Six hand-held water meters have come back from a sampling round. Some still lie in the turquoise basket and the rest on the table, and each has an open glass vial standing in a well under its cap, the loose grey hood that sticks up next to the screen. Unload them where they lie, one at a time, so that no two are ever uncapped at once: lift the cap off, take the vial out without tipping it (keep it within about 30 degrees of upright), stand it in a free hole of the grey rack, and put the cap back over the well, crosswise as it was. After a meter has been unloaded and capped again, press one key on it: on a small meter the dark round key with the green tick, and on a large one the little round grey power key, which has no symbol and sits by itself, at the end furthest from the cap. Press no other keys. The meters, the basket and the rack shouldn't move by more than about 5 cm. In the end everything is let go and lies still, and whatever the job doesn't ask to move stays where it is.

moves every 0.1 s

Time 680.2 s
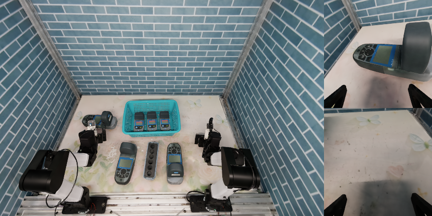C550 R570711375508552585600498491095 L400701376471538588595519523095

R496478508504500500500 L508482508504502499500
R493455516508499500500 L517463516508503498500
R483436519506499500500 L536454522506507495495
R473428518503499501500 L550449525504510493495
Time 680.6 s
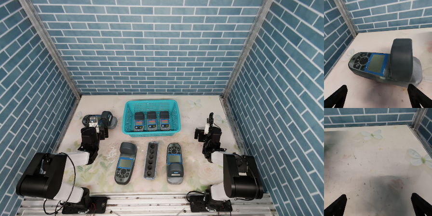C550 R567697380507546589600498493095 L407693381477535591597516518091

R457446514492499502500 L562465522496512492486
R450468511482500502500 L567483519488513493487
R442487513477501502494 L570488518485513493486
R440496514476502501494 L571487518485514494486
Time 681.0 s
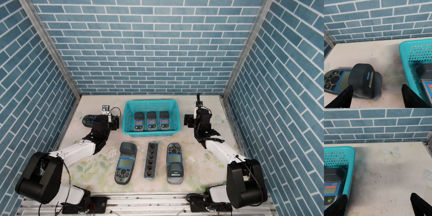C550 R546678389499551586600501501091 L429681389495540592600509502072

R437507516477502500491 L572492518485514494486
R436513518479502499495 L574499518485515494486
R437521520481502499492 L565514514486514495486
R438526521482502499495 L556524510487513496488
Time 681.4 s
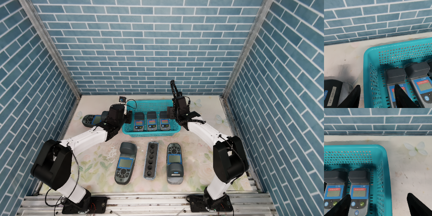C550 R521679398495566575600501506081 L452681396511550586599503485051

R452535515485503498495 L538526504489510497493
R464541510487503498500 L529521503492507498500
R484544499489503497500 L520512502495505498500
R495541496492504497500 L515507502497504498500
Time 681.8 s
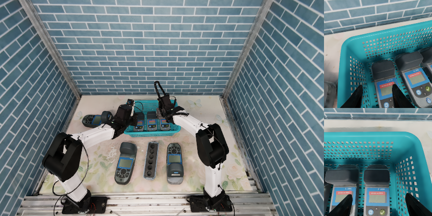C550 R508692402495575566600501506078 L460690396517559579598501479046

R501528496496503498500 L511501502499503498500
R502520497498503498500 L508497502
R501513499 L507495503
R500508500 L506495503
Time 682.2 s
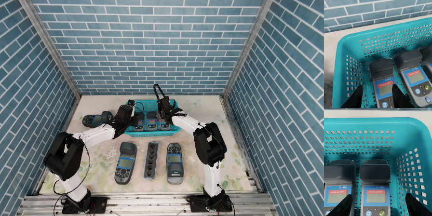C550 R509696401497577563600500505078 L460691396518560578597501478046

R500507500 L506495503
R500506500 L506495503
R500506499 L506495503
R500506499 L504495502
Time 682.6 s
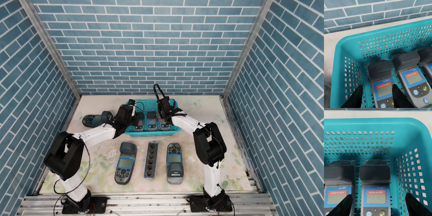C550 R509697401497577564600499505078 L461690397519559579597500477046

R500506499 L502497501
R500505500
R501502500
hold
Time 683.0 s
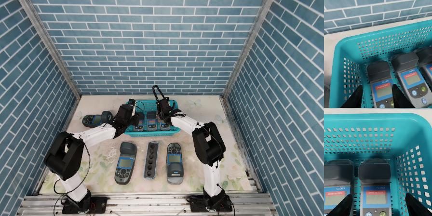C550 R509698401499577564600499504078 L462689397519559579597500477046

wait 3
R496490514502499502500
R492482527505499503500
R492492537504499503500
R494506539
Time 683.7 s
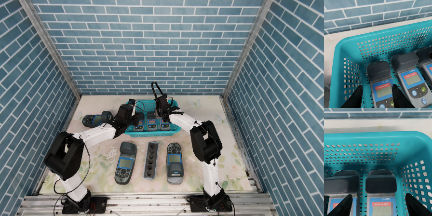C550 R506696408497574567600501503078 L462689397519559579597499477046

R502525524498499499500
R505535509496499498500
R503525501497498499500
R501514501
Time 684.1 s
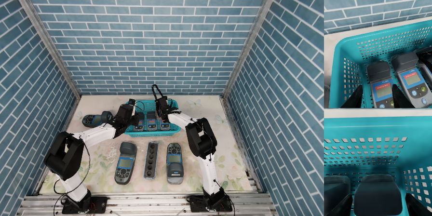C550 R507706411500577564600498502078 L462689397519559579597499477046

R499505504
R499502504
R500503503
R500503502
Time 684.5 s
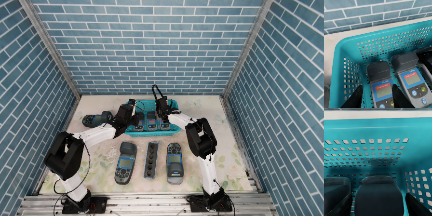C550 R507706411499576565600499502078 L462689397519559579597499477046

R500504501
R501504501
R501503501
R501502501
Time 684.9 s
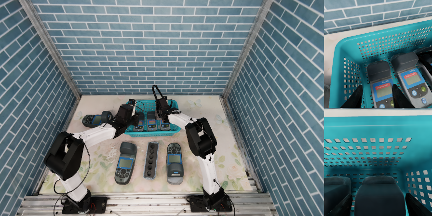C550 R507707412498576565600499504078 L462689397519559579597500477046

hold
hold
hold
hold
R500499501500500500493
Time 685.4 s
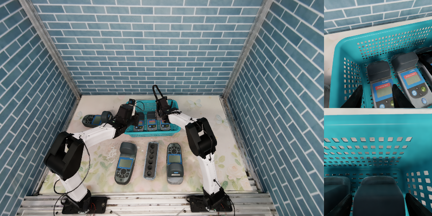C550 R507707412498577564600499504076 L462689397519559579597500477046

R500499501500500500493
R500499501500500500486
R500498501500500500486
R499469503505500503486
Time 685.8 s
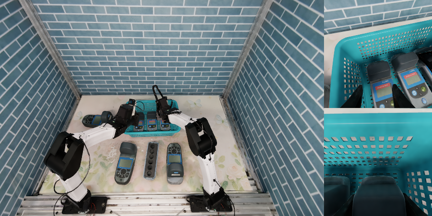C550 R507707412498577564600499505065 L462689397519559579597500477046

R498440506509500505486
R499427504509500505493
R500417502509501505493
R505413497508501504493
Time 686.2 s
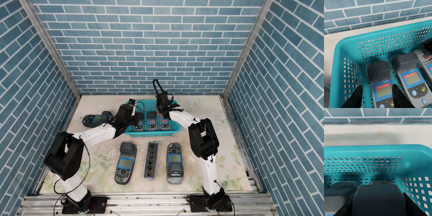C550 R506693414495573568600502505065 L462689397519559579597500477046

R510419492505500502490
R529448480500500500490 L510501500
R545472471497500498490 L520503500
R564487463496500497490 L541506501
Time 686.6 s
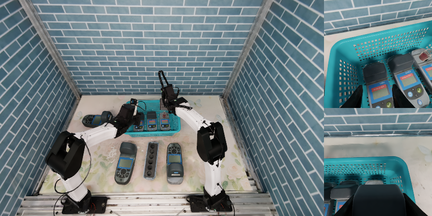C550 R515680410496572569600503504065 L466689397521558579597499475046

R572489462498500497490 L555510501
R571489464 L566513502
R566488468503497499490 L570514503499497501500
R551496477504496500490 L560513503499495501500
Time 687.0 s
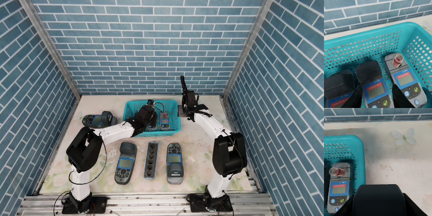C550 R541682398501577564600499500065 L491691398525558578596498471046

R539506484503495500490 L548513503499494501500
R523512490502495500490 L528512502498494502500
R513512493502495500490 L517511502498494503500
R506505497503496501490 L507510501498495503500
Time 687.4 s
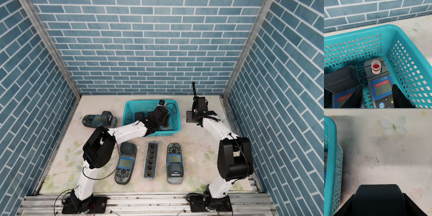C550 R551690393501579561600498501065 L505693399524558578596497473046

R503501500504496501490 L503510500499496503500
R501495501504497501490 L499510499499497503500
R499493501504498501490 L498509499499497503500
R497492500504499501490 L497507500499498502500
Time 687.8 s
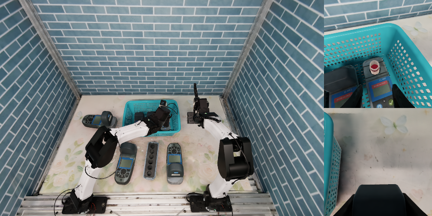C550 R552691393499579562600498503065 L506694399522559578597497474046

R497493500504499501490 L497506500500498502500
R498493499503499501490 L497506499
R498492499503499501490 L497506499
R498491500503499501490 L498506499
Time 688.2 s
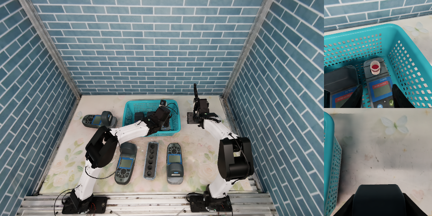C550 R552691393499578562600499504065 L505694399521558578597498475046

R499492500 L498506499
R499494500 L498505499
R499498500 L499503499
L499502499
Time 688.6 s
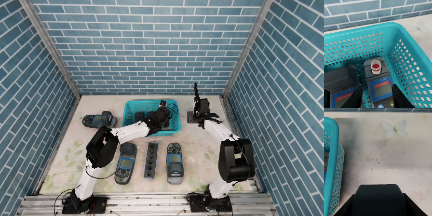C550 R551689394498576564600499504065 L505695399520559578597499476046

L499502499
L499503499
L499502499
L499502499
L499503499
L499502499
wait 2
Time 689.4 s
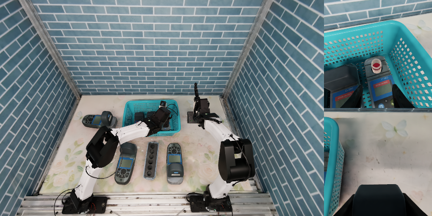C550 R551689394498576564600499504065 L505695399520559578597499476046

hold
L501500508
L502500517
L505502534
L508501548
L505509544
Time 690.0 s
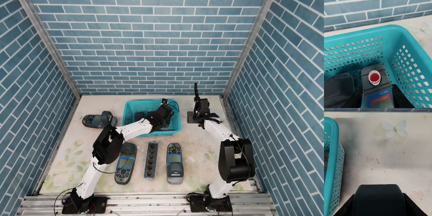C550 R551689394498576564600499504065 L507698408519559579597499477046

L501520530
L501524512499502501493
L505519507501502499493
L507507506503502498494
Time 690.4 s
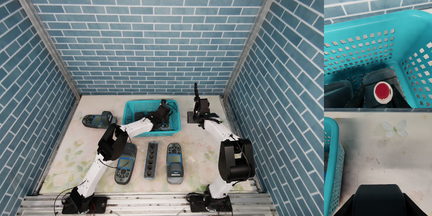C550 R551689394498576564600499504065 L505708412517562577598501478039

L507501506503502497500
L505499504503502498500
L504500503502502498500
L504500503
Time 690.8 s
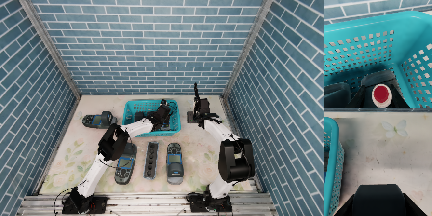C550 R551689394498576564600499504065 L506708413518560578598500478037

L504499503
L504498503
L504498503
L503499502
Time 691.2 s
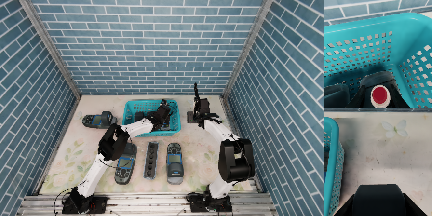C550 R551689394498576564600499504065 L507708413519559578597499477037

L502500502
hold
hold
hold
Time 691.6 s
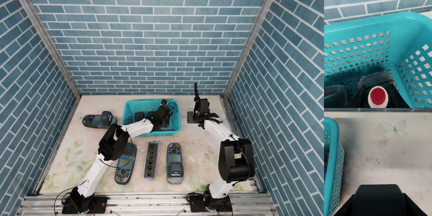C550 R551689393498576564600499504065 L507708413520559578597499476037

L500498500
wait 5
L500498501500500500493
L500498501500500500493
L500498500500500500486
L500498500500500500486
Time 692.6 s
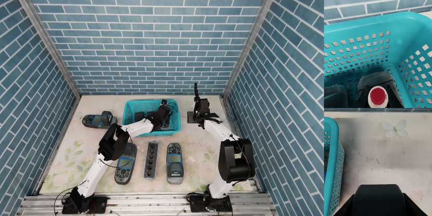C550 R551689393498577564600499504065 L507708413520559578597499476025

L502464502504500497486
L503429504508500493486
L503423503508500493493
L502419503508500493493
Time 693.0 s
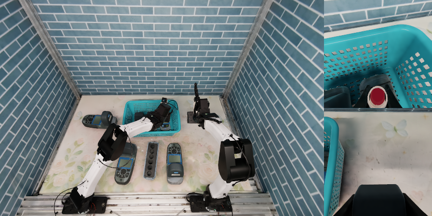C550 R551690394498577564600499504065 L508701414521557579597497476023

L500414501507500494493
L497417498505500496490
L493435484501501500490
L489451472498502502490
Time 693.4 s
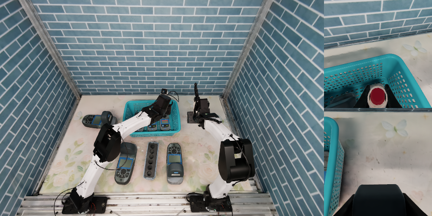C550 R551690394498577564600499504065 L508683414523553581597495476023

L483468451496505504490
L482482434495508506490
L480486420494511507490
L482480417495512505490
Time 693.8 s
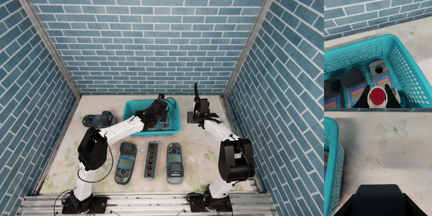C550 R551690394498577564600499504065 L502680394524561575595500469023

L480477416496512505490
L477478417496512505490
L476491419495512506490
L476505421494511507490
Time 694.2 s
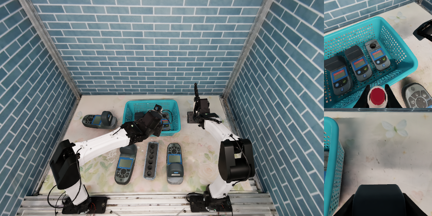C550 R551690394498577564600499504065 L496674367531565569590503456023

L480523436494508508490
L484535450495506508490
L488541473496502507490
L492542488497500505490
